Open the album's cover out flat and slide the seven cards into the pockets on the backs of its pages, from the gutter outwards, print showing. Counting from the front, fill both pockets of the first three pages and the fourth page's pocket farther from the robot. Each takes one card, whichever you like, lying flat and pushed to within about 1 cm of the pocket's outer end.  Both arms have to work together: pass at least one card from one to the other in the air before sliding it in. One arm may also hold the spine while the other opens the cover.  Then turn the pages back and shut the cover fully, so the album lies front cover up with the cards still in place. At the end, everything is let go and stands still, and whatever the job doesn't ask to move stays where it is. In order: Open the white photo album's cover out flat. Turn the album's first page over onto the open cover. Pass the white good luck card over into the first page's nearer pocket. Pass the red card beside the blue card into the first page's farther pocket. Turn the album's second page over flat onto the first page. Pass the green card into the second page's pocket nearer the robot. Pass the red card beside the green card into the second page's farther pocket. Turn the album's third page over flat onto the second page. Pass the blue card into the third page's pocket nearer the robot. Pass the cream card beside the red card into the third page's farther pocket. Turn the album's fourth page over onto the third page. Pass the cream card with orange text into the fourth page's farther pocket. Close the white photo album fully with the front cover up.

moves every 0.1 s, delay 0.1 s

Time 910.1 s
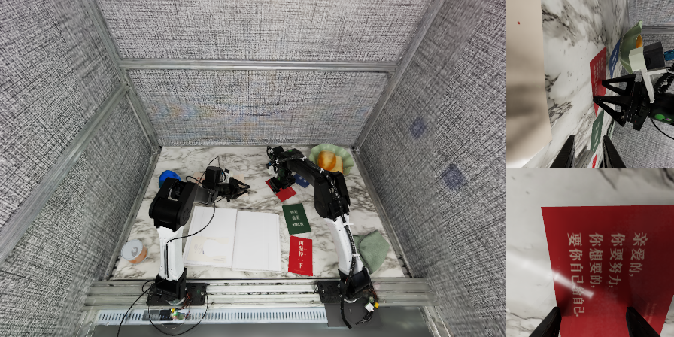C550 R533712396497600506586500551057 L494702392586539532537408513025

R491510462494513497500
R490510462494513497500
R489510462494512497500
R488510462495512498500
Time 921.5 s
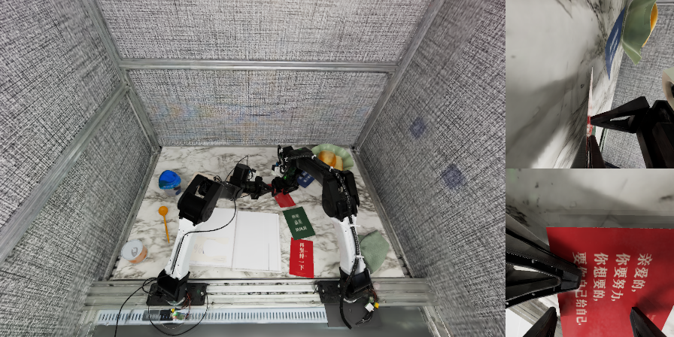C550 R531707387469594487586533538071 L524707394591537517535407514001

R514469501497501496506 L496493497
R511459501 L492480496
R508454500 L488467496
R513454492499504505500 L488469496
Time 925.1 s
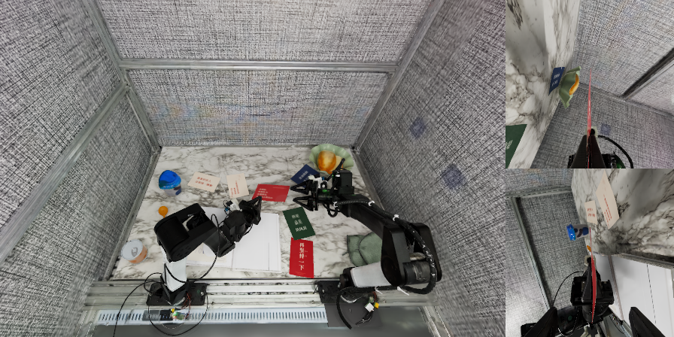C550 R539672366410533529527593477063 L508682368551506586475405521001

R499494501 L499495500
R499497500
R499497500 L500503499
R499498500 L500502500
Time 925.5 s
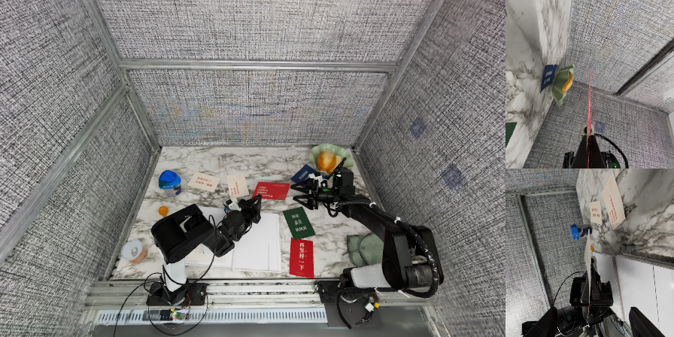C550 R538670366410532529527594479063 L507679368551503586473406519001

R500498501 L500502500
R500498501
hold
hold
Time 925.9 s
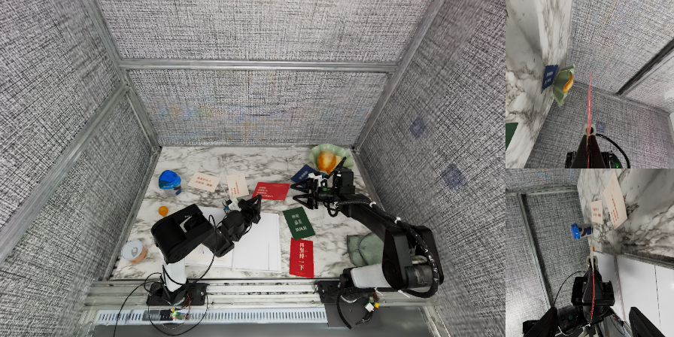C550 R538670366410531529526594480063 L507679368551503586474405519001

hold
hold
R494504501
R488506503
R483508505500500500495
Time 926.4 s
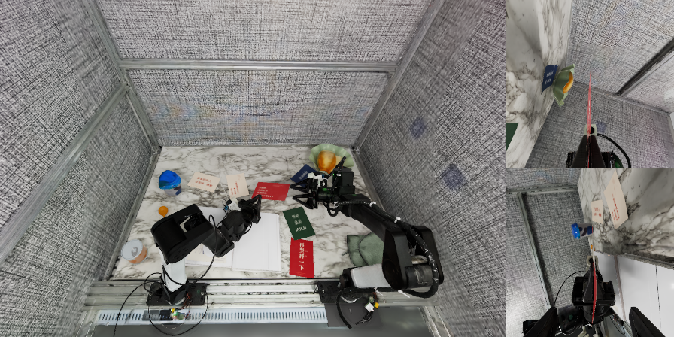C550 R537669366409531528526595481063 L507680368551503586474405519001

R483512509500502500495
R490513509499504499481
R496512508498505499483
R501512506498505499491
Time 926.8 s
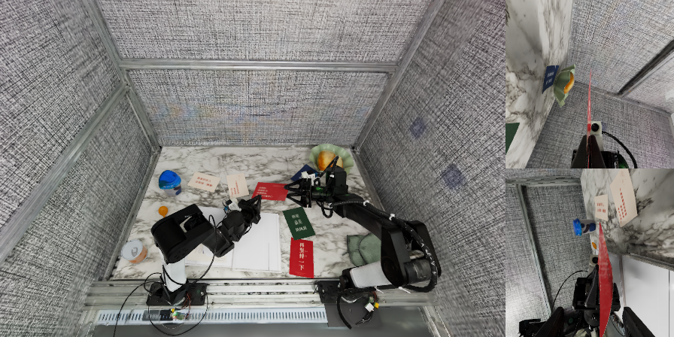C550 R531669367408530527526595484043 L507680368551504586475405519001

R503513504497504499500
R502514502497503499500
R502514502496503499500
R502512501496503499480
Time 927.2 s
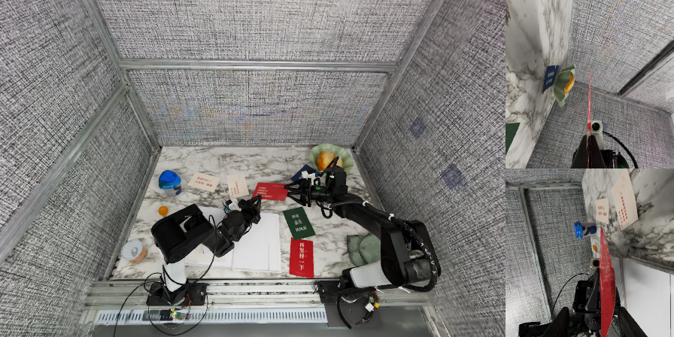C550 R532670368409530529526595484042 L507680368551504586475405519001

R501507501498502499480
R501502501500501500489
hold
hold
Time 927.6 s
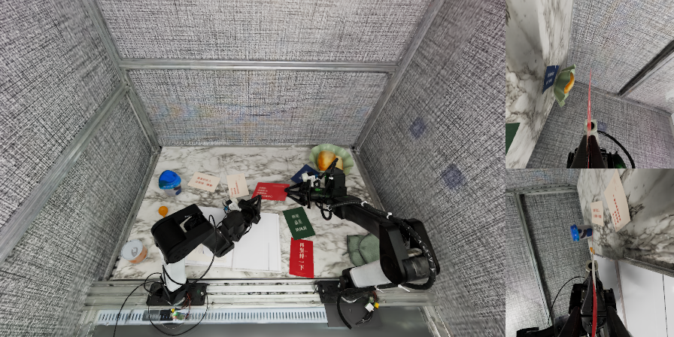C550 R532672368410531530526595481023 L507680368551504586475405519001

hold
R500500499499499500484
R500501499499499500484
R500500499499499500492
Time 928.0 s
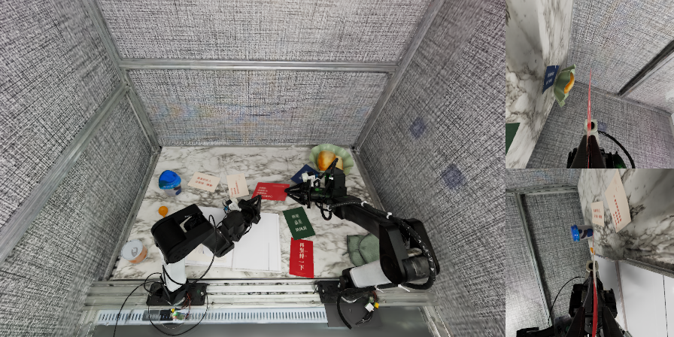C550 R532672368410531530526595481010 L507680368551504586475405519001

hold
hold
hold
R500498500501499500495
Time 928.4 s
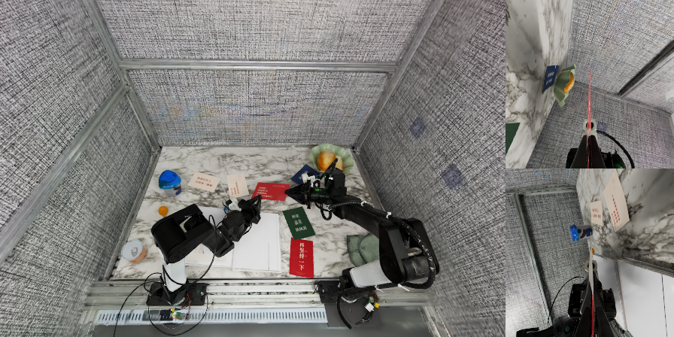C550 R532673368410531530526594480005 L507680368551504586475405519001

R500497501501500500495
R500497501
R500497501
R500497501
R500498501
R500498501
R500498501 L500499500500500499520
L500499500500500499520
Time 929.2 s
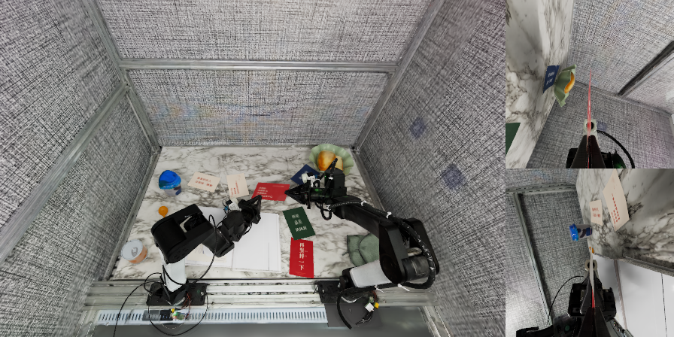C550 R532673368410532529527594480001 L507680368551504586475405519003

L500499500500500499515
hold
hold
hold
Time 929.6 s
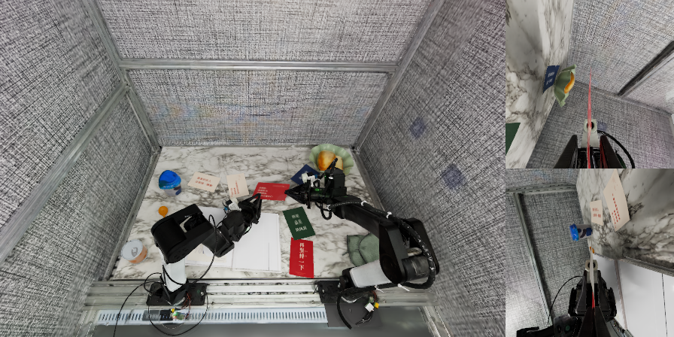C550 R532673368410531529526594480001 L507680368551504586475405519021

L492499487
L485499474
L481500467
R497501497501499499500 L479487472498503503500
R493502495501497499500 L477476480497506508500
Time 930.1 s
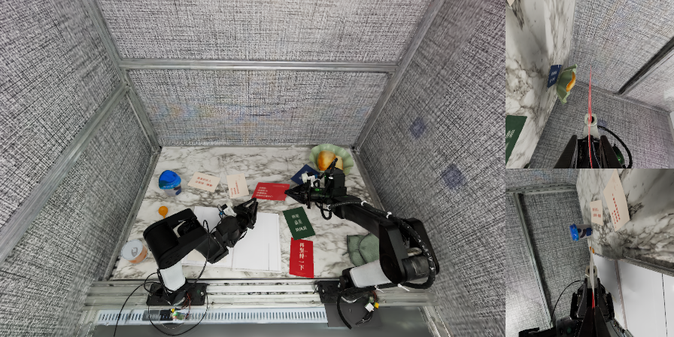C550 R532673368410531529526594480001 L502679361551504586475405520021

R490503493502497498500 L476473484495508511500
R488504491502496498500 L475485485491511518494
R488506490502496498500 L479507484485513525494
R489506490502496497500 L483515484483514528500
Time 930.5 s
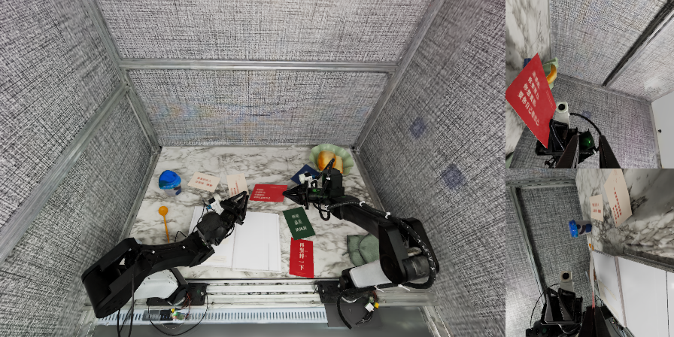C550 R529673366409532526528594482001 L491659357554502584477404517015

R489508490502496497500 L482513481483516527500
R489509489502496497500 L479515478483517527500
R490509490501496497500 L480518477483516524500
R490510489501496497500 L477522474483517523493
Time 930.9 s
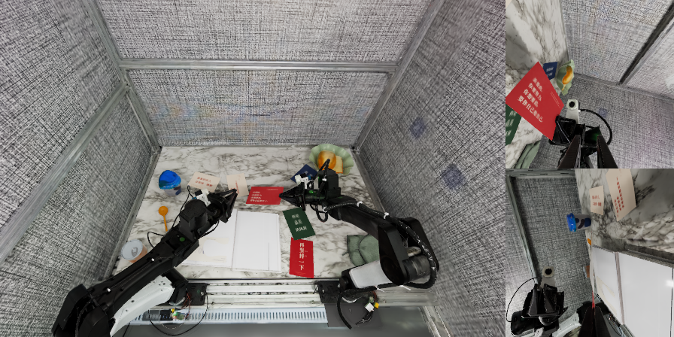C550 R525673364408532523529594484001 L482654355559516579494403524015

R490511489501496496500 L474526471484518522493
R490512489501496496500 L473526471485517520500
R490513489501496496500 L474524468486518519500
R490513489500496496500 L474523467487520517500
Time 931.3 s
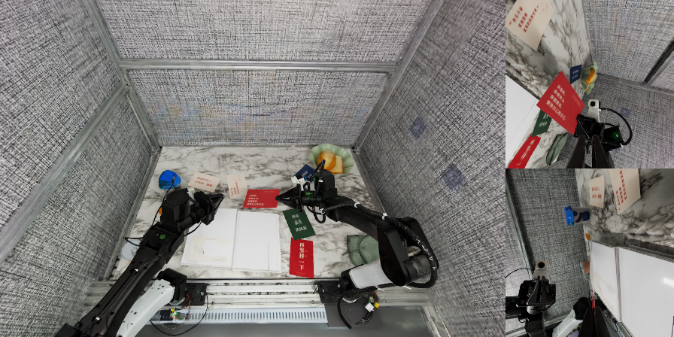C550 R522674361408534519532594488001 L471656351560535572513407534006

R491513489500497497500 L473521467488519516500
R490514489500496496500 L475526466488520515494
R490515489500496496500 L479529465489522515494
R490515489500496496500 L483531468488521513500
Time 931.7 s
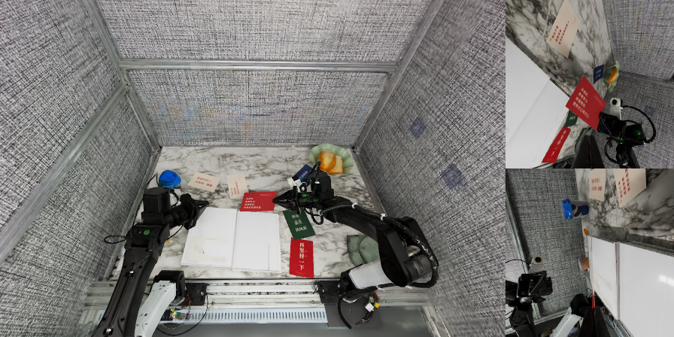C550 R519674359408535516534594490001 L458660346558550564531414540000

R491516490499497496500 L486534470489521512500
R492517490499497496500 L488535471491521511500
R492517491499497496500 L487534473492519511500
R492517490499496496500 L486534475493518511500
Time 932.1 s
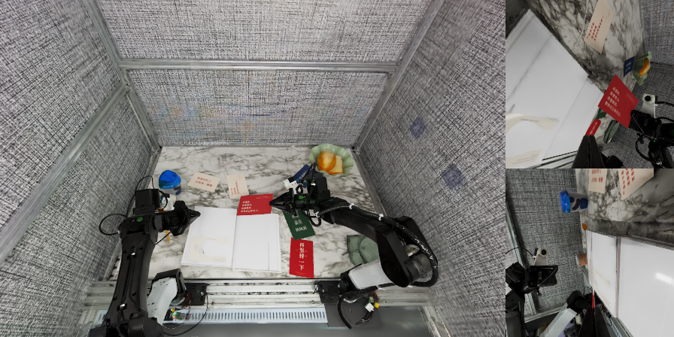C550 R515675356408536513535593493001 L448672340557567549550425544000

R492518490499496496500 L485536476492518512500
R492517490500496496500 L484537477492517512500
R491516490500496495500 L485542477491516512500
R490516490500495495500 L486546477491514512500
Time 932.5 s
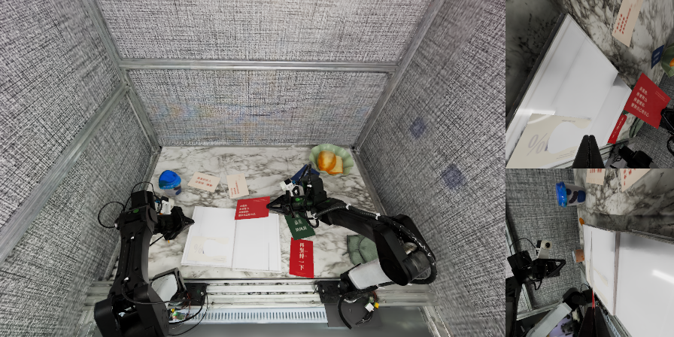C550 R513677354408537510537593495001 L442680338554574539562433541000

R492515492500496496500 L490540479491512509500
R494516494500497496500 L494541484494509506500
R495516495500498497500 L496542489496506503500
R496515496 L500534490496504501500
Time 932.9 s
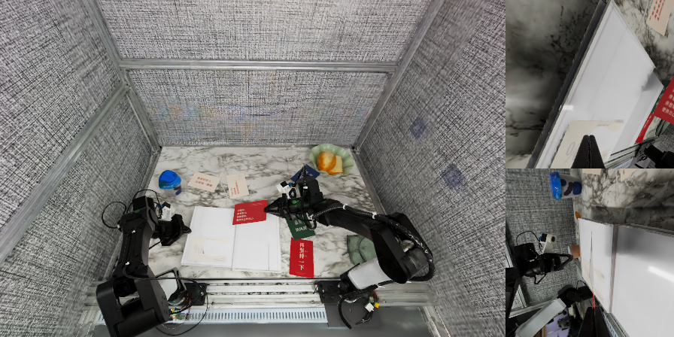C550 R510680351409540506540592496001 L438694334550581530572442538000

R495517496 L500529493497503500500
R495517496 L500525496
R496516495 L501522494497502499500
R497519494500499498500 L502522492496501498500
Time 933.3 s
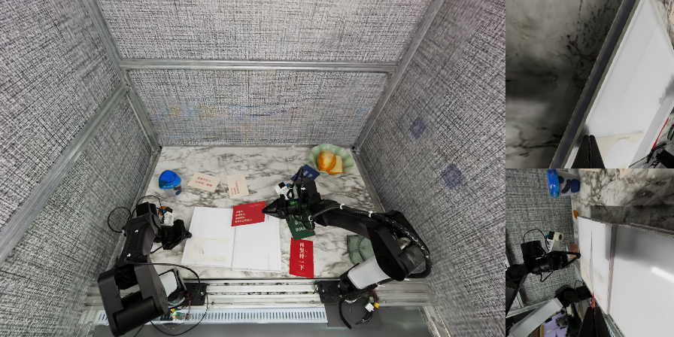C550 R509681351409540506540592497001 L437701334549582530574443536000

R497519494 L503520492496501498500
R497520494 L504520491496501497500
R498517494 L504518490495502497500
R500514496 L505516490495502497500
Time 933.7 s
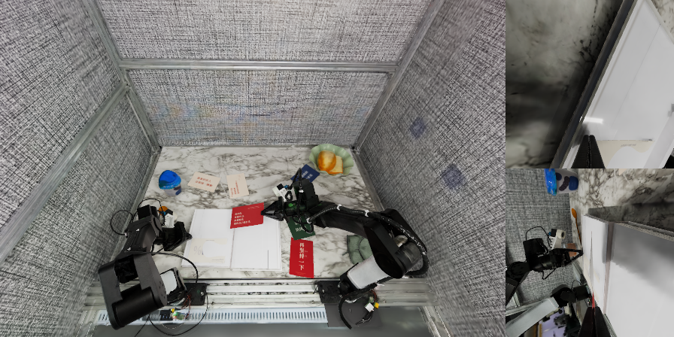C550 R508683350409540505540591499001 L436706334548582531574443536000

R501512497 L505515489495502497500
R501512496 L506515489495502497500
R501513496498500498500 L506514488495501497500
R501513496498500498500 L507512487494501497500
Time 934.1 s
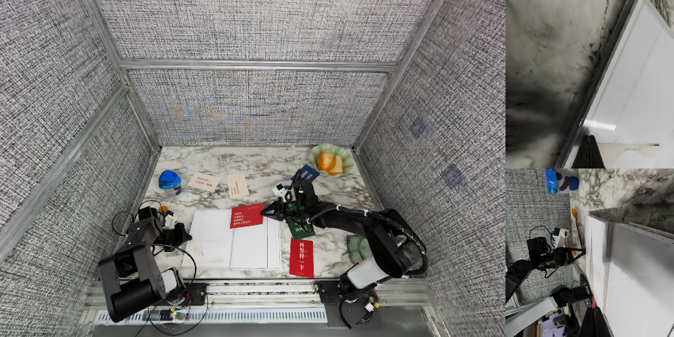C550 R507683350409540505540592499001 L436709335548582531574443536000

R501511496 L507510487494501497500
R500507497 L506509486493501497500
R500502499 L506509484492501498500
L507508484492501498500
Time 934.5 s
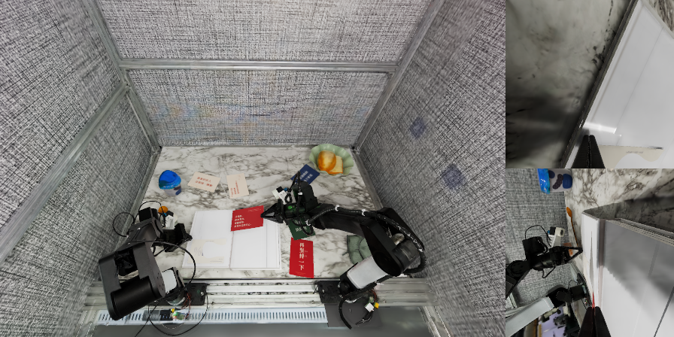C550 R508686349409542505542591498001 L435710335548582531574443535000

L507508484492501497500
L508507484492501497500
L508507484493501497500
L508507484493501497500
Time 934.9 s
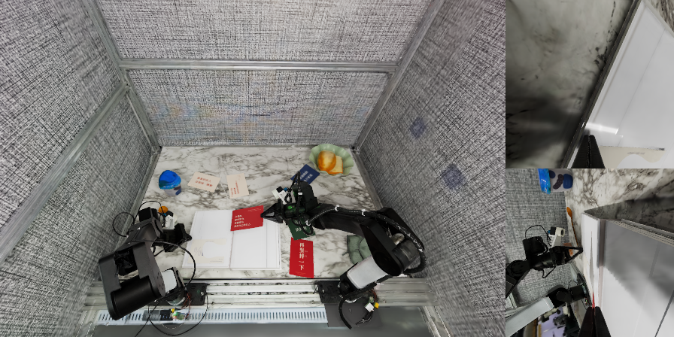C550 R508686349409542505542591498001 L435710335547582531575444536000

L508506485493501497500
L507505487494501497500
L507505487494501497500
L506505488494501497500
L506505488494501497500
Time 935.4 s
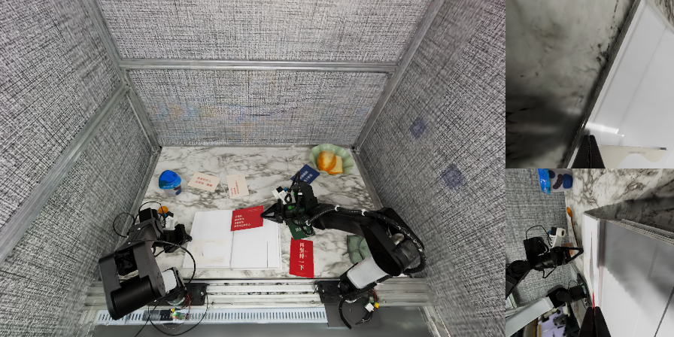C550 R508686349409542505542591498001 L435711335548582531574444536000

L505505488494501498500
L505505488494501498500
L505505489494501499500
L505505489494500499500
L504505488494500499500
L504505488494500499500
L504505488494500499500
L504505489494500499500
L505505489494500499500
R499506498 L504505489494500499500
R497512497499499500500 L504505488494500499500
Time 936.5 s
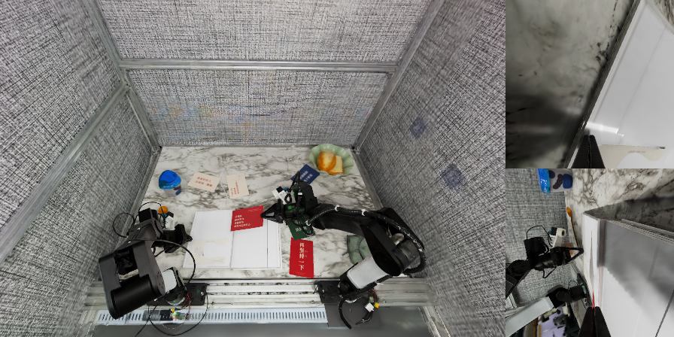C550 R508687349409542505542591498001 L436711334548582531574443536000

R497514498 L504505489494500499500
R497511500 L505505488494500499500
R498507499 L504505489494500499500
R499506498 L504504489494500498500
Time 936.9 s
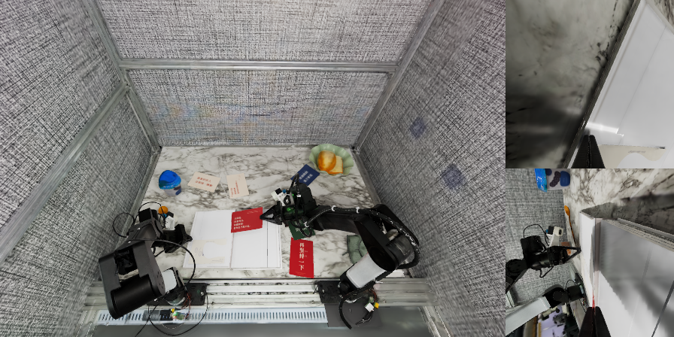C550 R507690349409541504541591499001 L436711334548582531574443536000

R498506499 L505504489494500498500
R496506501 L505504489494500498500
R494507501 L504504489494500499500
R492506501 L504505489494500499500
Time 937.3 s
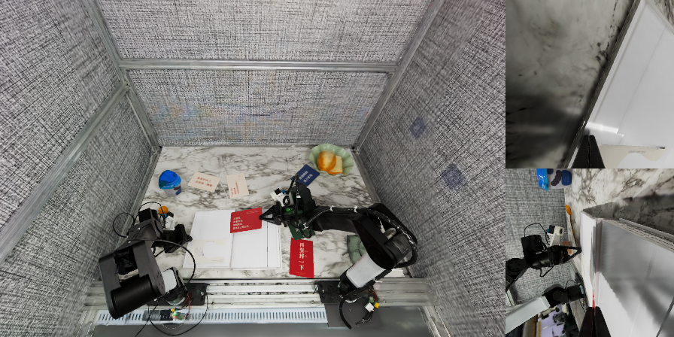C550 R506690349408540503540592500001 L436711334548582531574443536000

R491505501 L504504489494500499500
R490505502498501498500 L505504489494500498500
R493504504499502498500 L505504489494500498500
R494503505499502498500 L505504489494500498500
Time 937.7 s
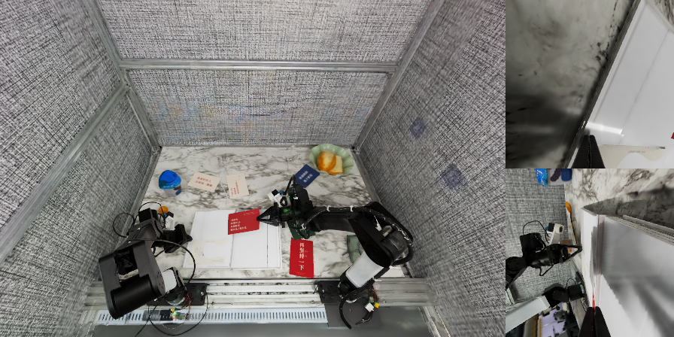C550 R504691348408540502540592500001 L436711334548582531574443536000

R494503505499502497500 L504504489494500499500
R495502505499502497500 L504505489494500499500
R497502504499503498500 L504504489494500499500
R499502504499503498500 L505504489494500498500
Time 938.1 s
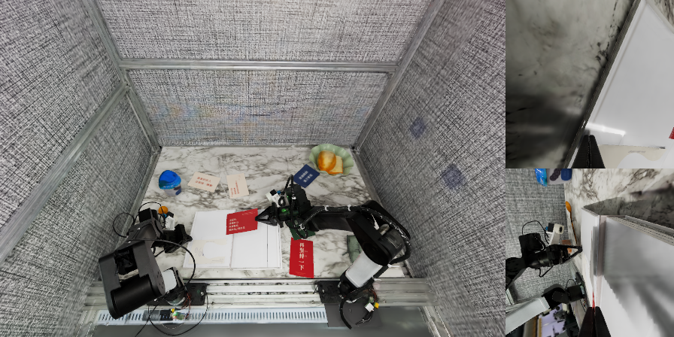C550 R502691348408540501540592500001 L436711334548582531574443536000

R499502504499502498500 L505504489494500498500
R499502504499502498500 L505504489495500498500
R499502504499502498500 L504504489494500499500
R499502504 L504504489494500499500
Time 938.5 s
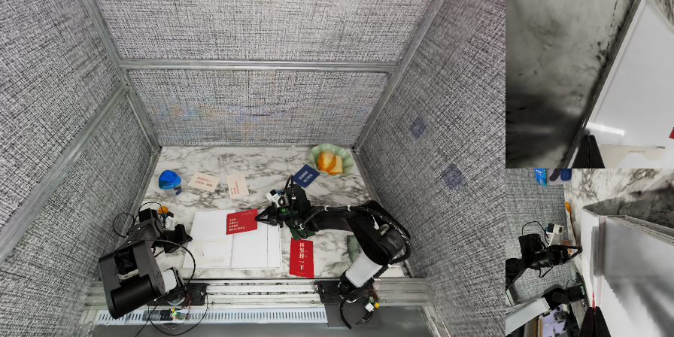C550 R502691348408540502540592499001 L436711334548582531574443536000

R500502503 L504504489494500499500
R501502502 L504504489495500498500
R501502502 L505504490495500498500
R501502501 L504504490495500499500
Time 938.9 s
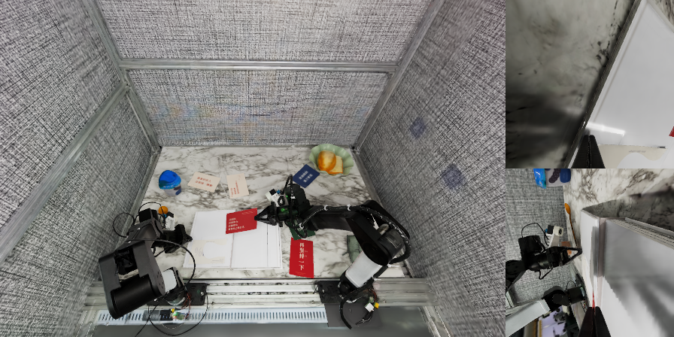C550 R502691348409541502541591499001 L436711334548582531574443536000

R501503501 L504504489495500499500
R501503500 L504504490495500499500
R501502500 L504504490495500499500
R501502500 L504504490495500499500
R501502500 L504504490495500499500
R501502500 L504504490495500499500
R501502500 L504504490495500499500
R501498500500501499518 L504504490495500499500
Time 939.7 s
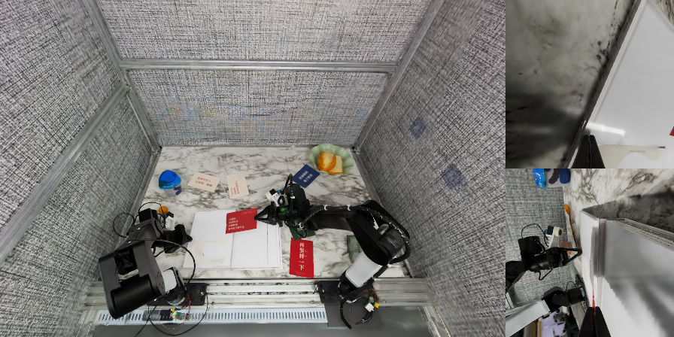C550 R502691349409541502541591499001 L436711334548582531574443536000

R500493499500501499518 L504504490495500499500
R497494498500500495531 L504504490495500499500
R493490497501497492519 L504504490495500499500
R491490498503496487511 L504504490495500499500
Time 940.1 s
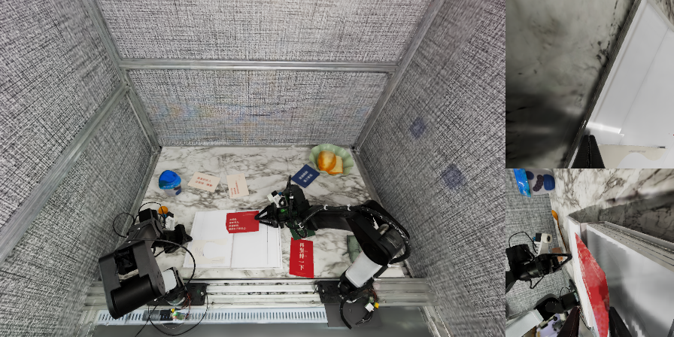C550 R503695349413549505549587492030 L436711334548582531574443536000

R493494498504495484500 L504504490495500499500
R497500496503495480500 L504504490495500499500
R500506495501496478500 L504504490495500499500
R501508495500496477500 L504504490495500499500
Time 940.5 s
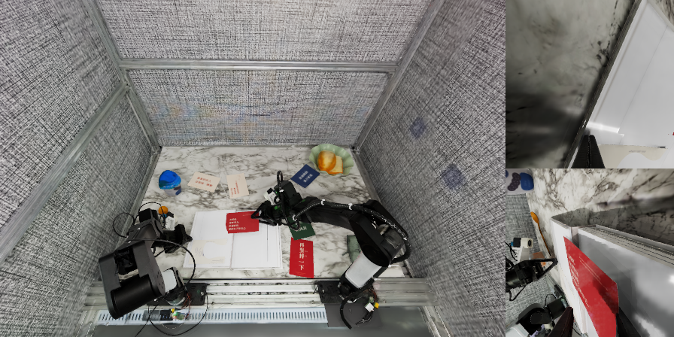C550 R501695350425565505565576494035 L436711334548582531574443536000

R502510494499497476500 L504504490495500499500
R502506494499497475500 L504504490495500499500
R503505494498497474500 L504504490495500499500
R504505493498497479500 L504504490495500499500
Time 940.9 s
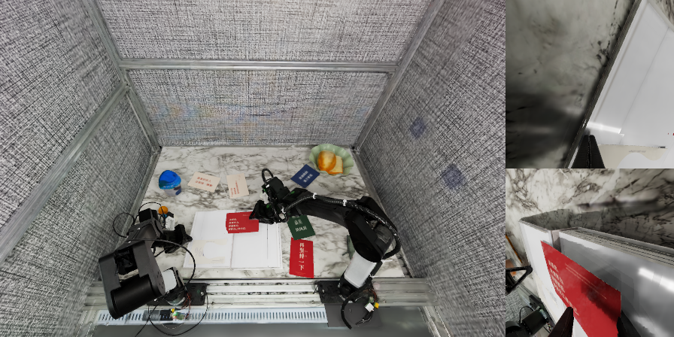C550 R500697350444582504582557495035 L436711334548582530574443536000

R505504493498498484500 L504504490495500498500
R505503493498498491500 L504504490495500499500
R502502493497498495500 L504504491495500499500
R494503493497498498500 L503504492496500499500
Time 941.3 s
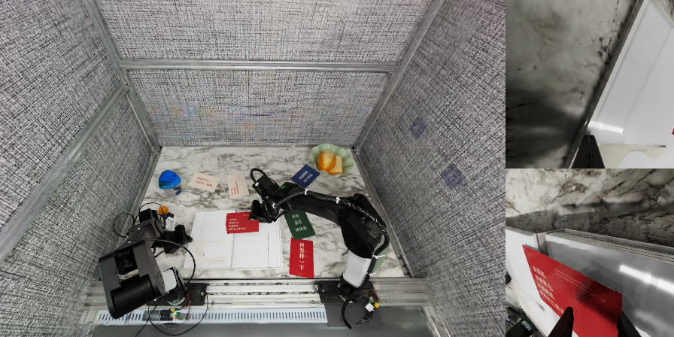C550 R500698350458591504591542496035 L436711333549582530573443537000

R486503493497498499500 L503503493496500499500
R478504493497498500500 L503503494497500499500
R471505493497498502500 L503503494497500499500
R468505493497499502500 L503503494497500499500
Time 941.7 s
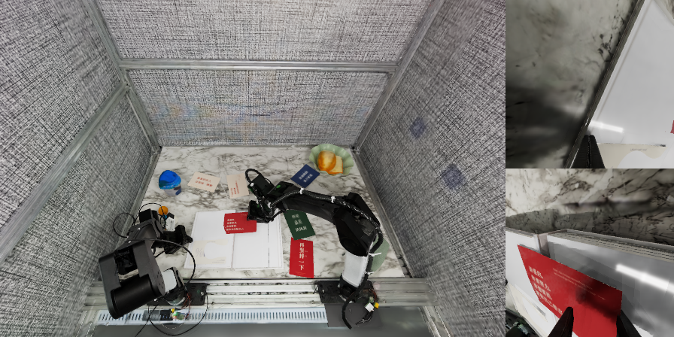C550 R496699350461592504592539497035 L436711333549582529573443537000

R466504494497499503500 L503503494497500499500
R466504494497500503500 L502503494497500499500
R469503494497500503500 L502502494497500499500
R475502495497500503500 L502502494497500499500
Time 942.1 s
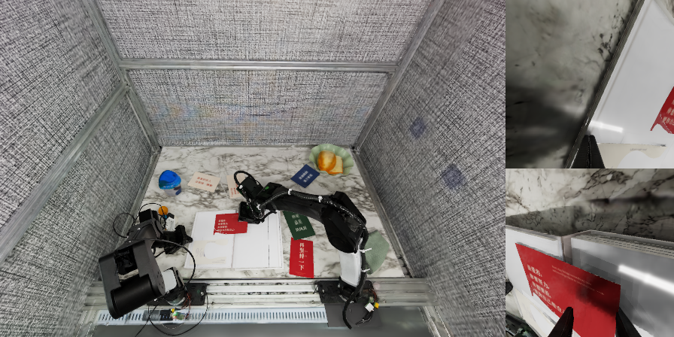C550 R487701350461592504592539497035 L436711333549582529573443537000

R479501495497500503500 L502503494497500499500
R481500495497500503500 L502503495
R482500495497499503500 L502502495
R482500495497499504500 L502502495
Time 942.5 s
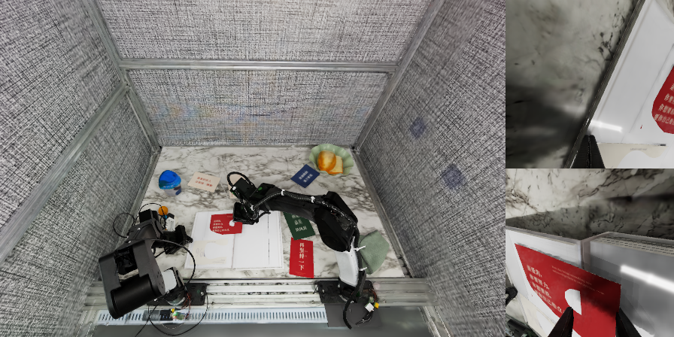C550 R483701350462592504592538497035 L436711333550582529573443537000

R484499495497499504500 L502502495
R484499494497499504500 L502502495
R483499494498499504500 L502502495
R483499494498499504500 L502502495
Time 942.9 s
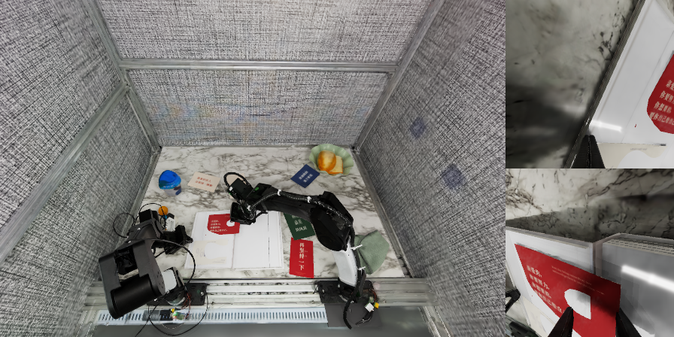C550 R481702350462592504592538496035 L436711333550582529573443537000

R486498495498499504500 L502502495
R489498495497499504500 L502502496
R491498496497499504500 L501502496
R491497496497498504500 L501502496
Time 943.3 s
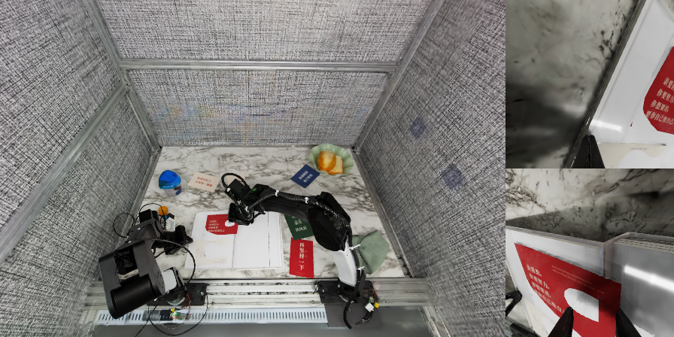C550 R479702350462592504592538496035 L436711333550582529573443537000

R491497496498498504500 L502502496
R492497495498498504500 L502502496
R493497496498499503500 L501502496
R494497497499499503500 L501502496
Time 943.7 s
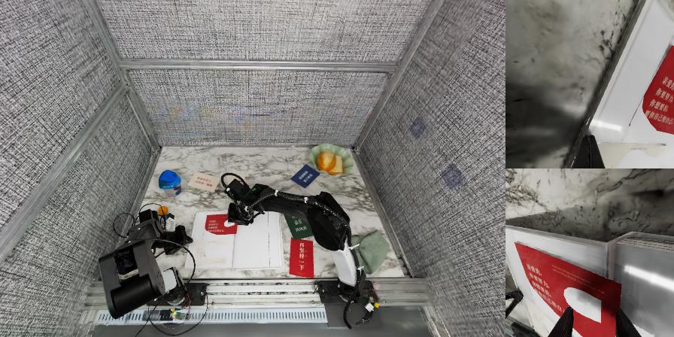C550 R478702349461592503592539496035 L436711333550582529573443537000

R495497498 L501502496
R497497500 L501502496
R498497501 L501502496
R499498502 L501502496
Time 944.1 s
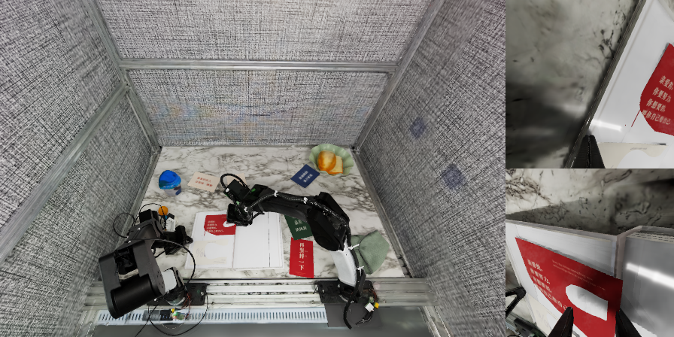C550 R477702348460592501591540496035 L437711333550582528573443537000

R500498502 L501502497
R500499501 L501502497
R501499501 L501502497
L501502497
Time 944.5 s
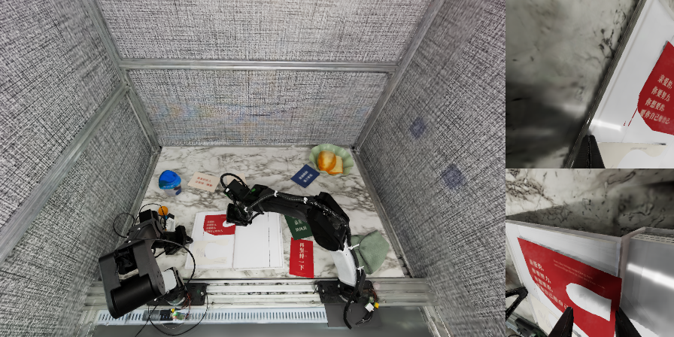C550 R477702348459591501591541496035 L437711333550582528573443537000

L501502497
R503497502500499500500 L501502497
R504495503 L501502497
R503492503 L501502497
R502489502 L501502497
R501487501 L501502497
R500485501 L501502497
R500485501501498508500 L501502497
R501485501501498516500 L501502497
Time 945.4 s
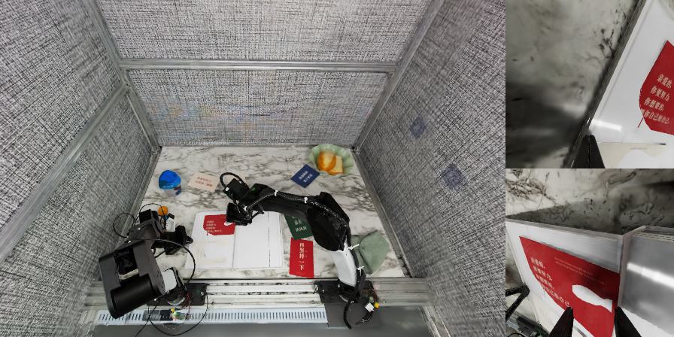C550 R476701348459591501591541496035 L437711333550582528573443537000

R502485501502498523500 L501502497
R500482504502498528500 L501502497
R495480507504499531500 L501502497
R493481507504499532500 L500502497
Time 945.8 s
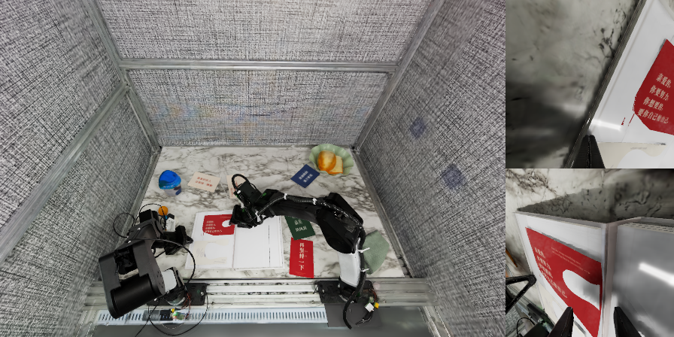C550 R480701347444583499583556496035 L437711333550582528573442537000

R493483507504499529500 L500502497
R493486508503499526500 L500502497
R493489507503499518500 L500502497
R494492506503500512500 L500502497
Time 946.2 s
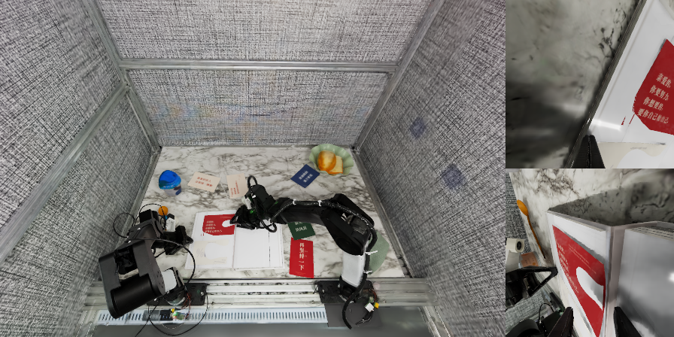C550 R479701347425566500566575497035 L437711332550582528573442538000

R495493505502500507500 L500502497
R496495505502500505500 L500502497
R498498504501500503500 L500502497
R499499503 L500502497
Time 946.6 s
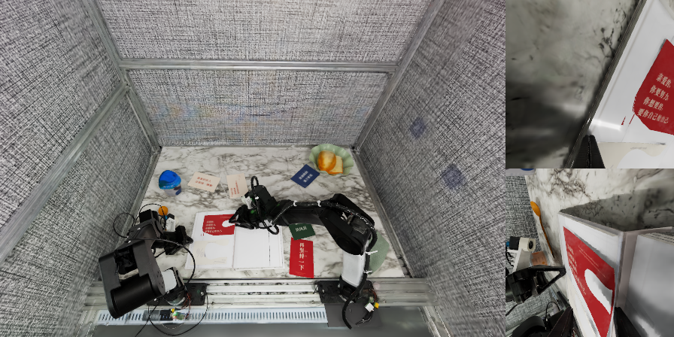C550 R478700348421561501561579498036 L437711332550582528573442538000

R497500503 L500502497
R495500503 L500502497
R491501504 L500502497
R489501505 L500502497
R486502506 L500502497
